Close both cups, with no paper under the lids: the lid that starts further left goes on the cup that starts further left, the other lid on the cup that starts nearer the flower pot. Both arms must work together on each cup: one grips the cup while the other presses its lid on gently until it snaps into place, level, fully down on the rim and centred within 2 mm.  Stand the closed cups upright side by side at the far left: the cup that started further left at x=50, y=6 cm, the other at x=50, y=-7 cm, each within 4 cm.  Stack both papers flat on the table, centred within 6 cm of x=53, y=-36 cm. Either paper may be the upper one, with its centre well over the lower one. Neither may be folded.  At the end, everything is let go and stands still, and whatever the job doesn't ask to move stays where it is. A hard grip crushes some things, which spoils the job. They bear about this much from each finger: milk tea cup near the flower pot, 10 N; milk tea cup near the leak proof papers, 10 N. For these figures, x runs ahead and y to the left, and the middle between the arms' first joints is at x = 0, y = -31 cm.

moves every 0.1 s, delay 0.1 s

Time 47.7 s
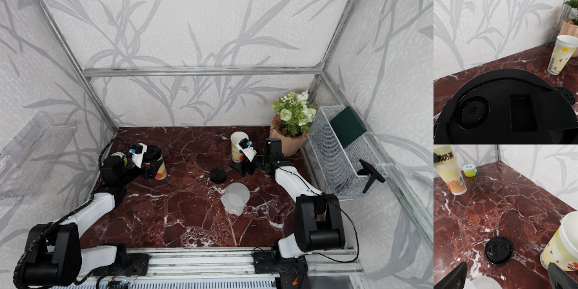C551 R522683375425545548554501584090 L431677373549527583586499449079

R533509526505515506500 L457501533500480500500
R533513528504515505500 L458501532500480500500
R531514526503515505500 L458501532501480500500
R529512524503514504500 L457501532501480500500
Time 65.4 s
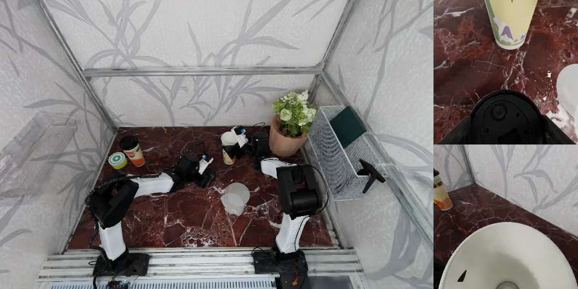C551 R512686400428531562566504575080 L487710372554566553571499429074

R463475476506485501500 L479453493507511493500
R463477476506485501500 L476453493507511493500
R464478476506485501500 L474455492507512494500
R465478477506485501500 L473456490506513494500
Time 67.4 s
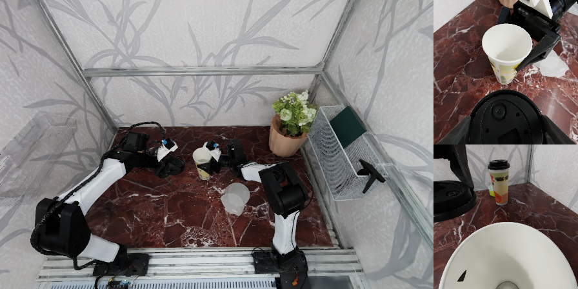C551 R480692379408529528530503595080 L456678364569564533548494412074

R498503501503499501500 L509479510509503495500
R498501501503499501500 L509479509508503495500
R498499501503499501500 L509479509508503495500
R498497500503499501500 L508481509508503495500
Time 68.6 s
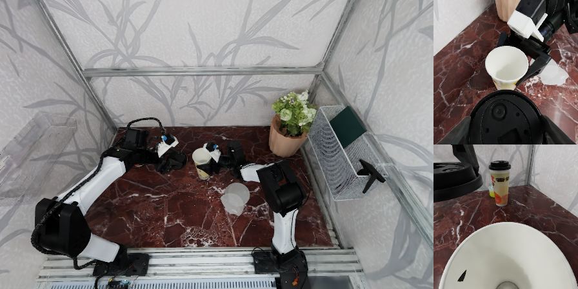C551 R479693379408527528529501596080 L459672367573558536545498411074

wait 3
L499502500
hold
L503501502
L508502504
L519501509
L528500515
L535499521
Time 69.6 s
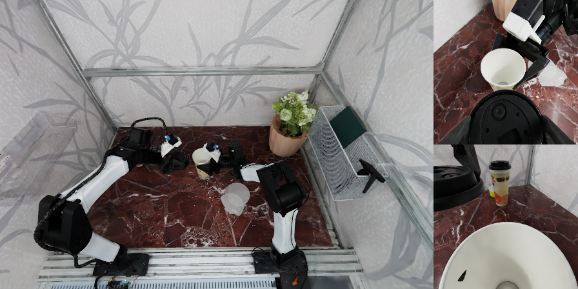C551 R479693379408527528529501596080 L463673367574559533543497410074

L536499524502497500500
L522499519502496500500
L519498518502495500500
L517498517502496500500
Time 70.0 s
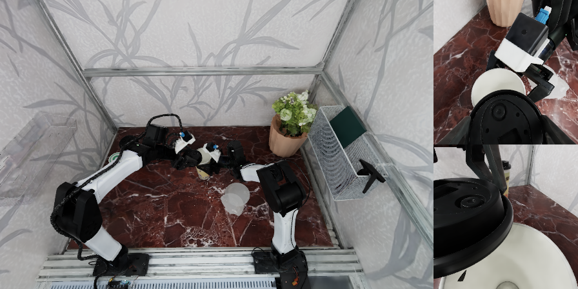C551 R479693379408527528529501596080 L475674371574559532541497409074

L518497518502496500500
L517500515502497500500
L513502513501497500500
L510501512501497500500
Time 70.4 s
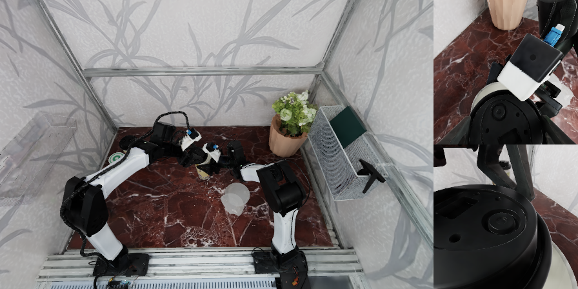C551 R479693379408527528529501596080 L480674375574559533542497409074

L509500512501497500500
L508500510502497500500
L505499508502497500500
L502502507502497500500
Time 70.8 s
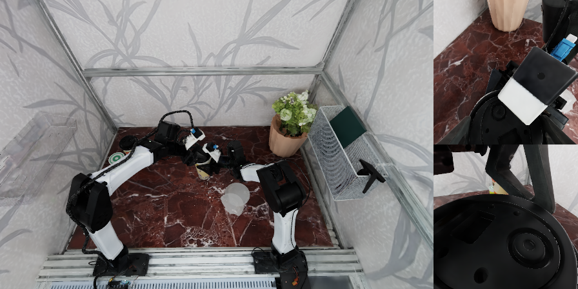C551 R479693379408527528529501596080 L484675377573559533543497410074

L500505507502497500500
L500508507501497500500
L500508506
L499509504
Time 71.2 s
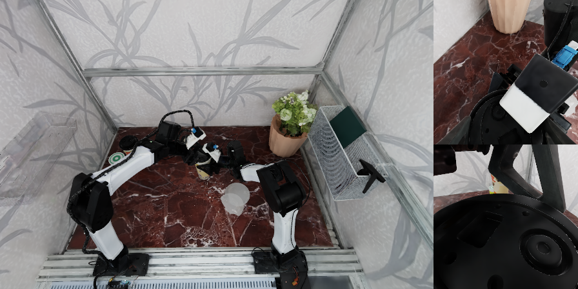C551 R479693379408527528529501596080 L484675378574558534543498410074

L499509503
L498507503
L498507502
L498508502
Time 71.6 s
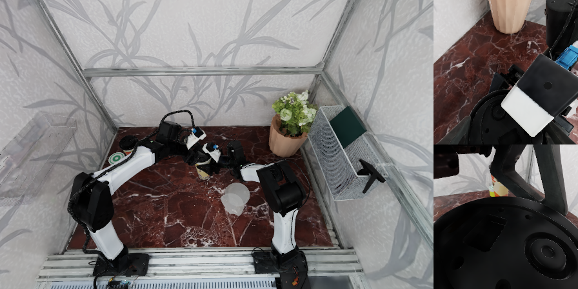C551 R479693379408527528529501596080 L484675378574558535544498410074

L498508502
L499507501
L499505500
L499502500
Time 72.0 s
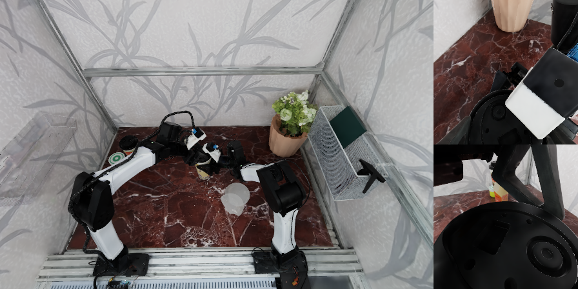C551 R479693379408527528529501596080 L484677379573559536545498411074

hold
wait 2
R500504500 L501501500
R500507500 L501503500
R500507500 L501507500
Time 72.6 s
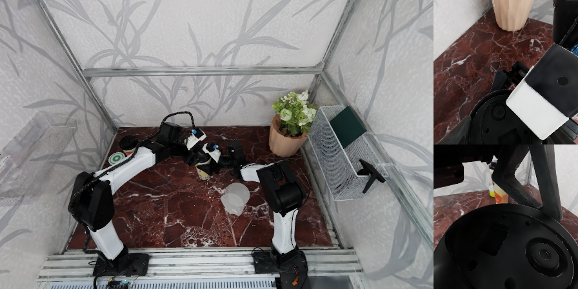C551 R480694379408527528529501596080 L484677379572559536545498411074

R500503501 L501510499
R500503501 L501512500
R500503501 L502512500
R500503501 L502512501
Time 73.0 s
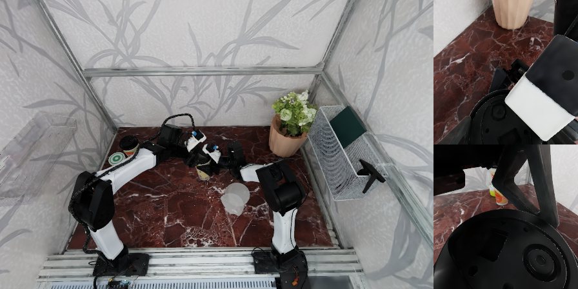C551 R479694379408527527529501596080 L484680378572559536545498411074

R500503501 L501513500
R500502501 L501514500
R500502500 L500517499
R500503499 L500517498
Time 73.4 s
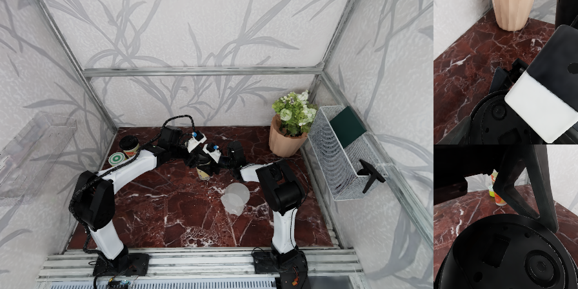C551 R480694380408527528529501596080 L485681379573557537545500411074

R500502499 L499516498
R499502499 L498516498497500502500
R499502499 L498516498497500503500
R499502499 L498516498497500503500
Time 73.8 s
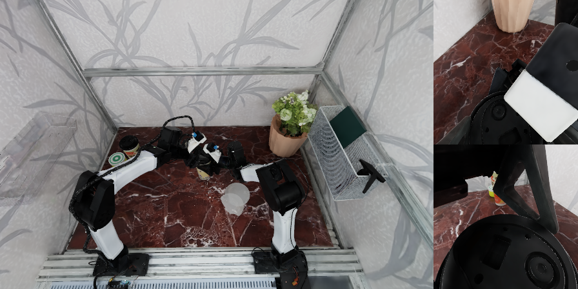C551 R480694380408526528529501596080 L485681379574556537545500411074

R499502499 L498516498497500503500
R499502499 L498516498497500503500
R499502499 L498516498497500503500
R499502498 L498516497497500503500
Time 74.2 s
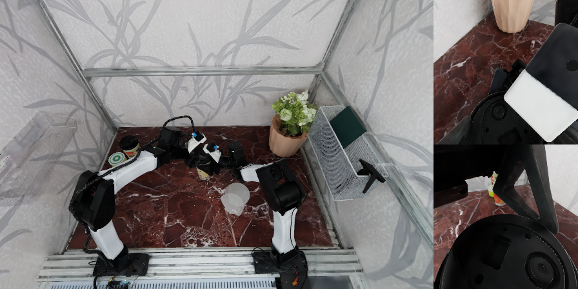C551 R480694380408526528530501596080 L485681379574556537545500411074

R499502498 L498516497497500503500
R499502498 L498516497496500503500
R499502498 L498516497496500503500
R499502498 L498516497496500503500
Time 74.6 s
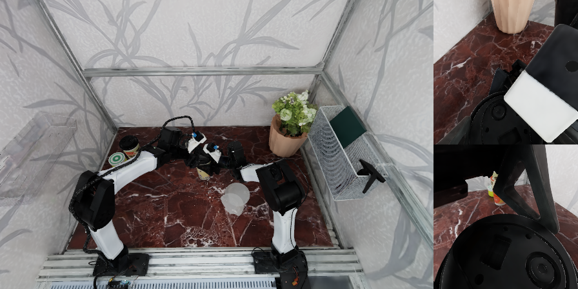C551 R480694380408527529530500595080 L485681379575555537545500411074

R499502498 L498516497496500503500
R499502498 L498508497496500503500
R499501498 L498501497496500504500
R499501498 L497502497496500504514
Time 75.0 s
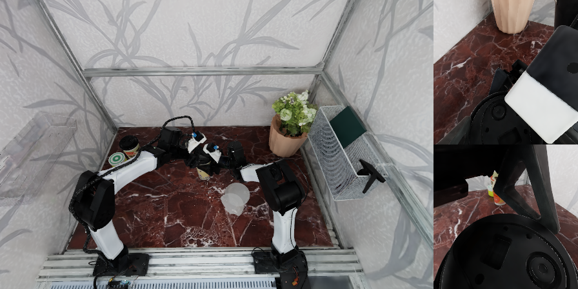C551 R480694380408527529530500596080 L485681379574555537545500411074

R499501498 L498502497496500503511
L499502498498500502506
R502501500497501501500 L499501498498500502500
R502501500497501501500 L499501498498500502500
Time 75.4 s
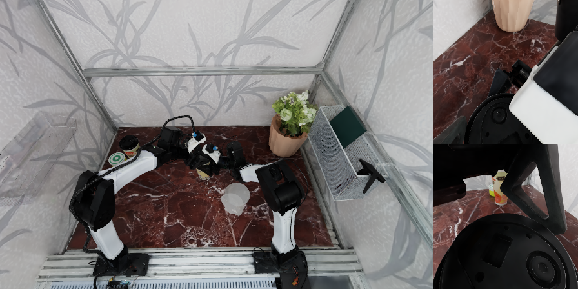C551 R479694379408527528528498596080 L485681379574557537545499411086

R502501500497501501500 L499501498498500502500
R501501500497501501500 L499497498498500502500
R501501500497501500500 L498493498
L498485498499500501505
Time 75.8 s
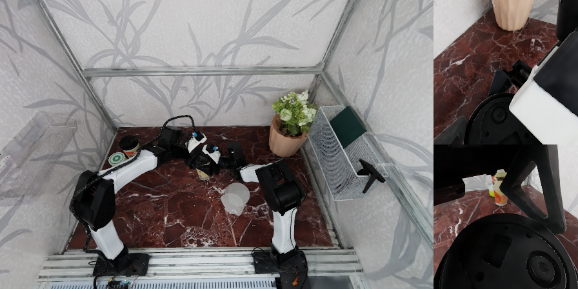C551 R479694379408526528529499596080 L485681379573558536545499411086

L499477499500500500505
L492472497501500499506
L486466495503501498500
L474467490504501497500
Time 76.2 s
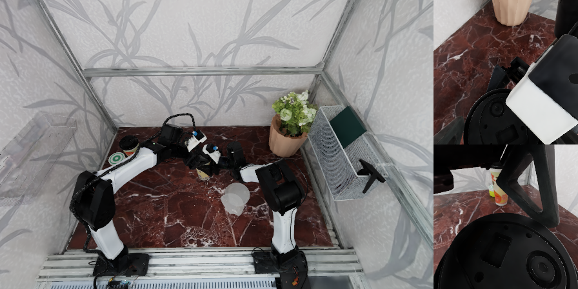C551 R479694379408526528529500596080 L484681377571562533546496411092

L465463485505501496500
R501499501 L459465481506501495500
R501498501 L463471479506503495500
R501497501 L471477480506504495500
